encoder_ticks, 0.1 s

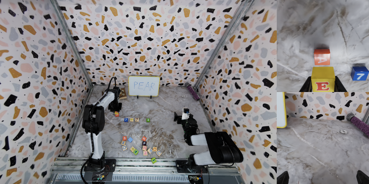R joints 4 86 11 60 4 -3, 356 -296 99, 97 -2 -25, 0 -100 8, 94. L joints -10 116 92 -66 0 -10, 376 242 69, -1 0 -100, 0 -100 0, 28. Camera -106 64 883, 66 -1 -75, 1 -100 2
2089,3021,2172,2731,2097,2015,94,1935,3365,3094,1292,2045,1935,28

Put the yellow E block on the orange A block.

2089,3021,2172,2731,2097,2015,94,1940,3379,3085,1317,2045,1940,17
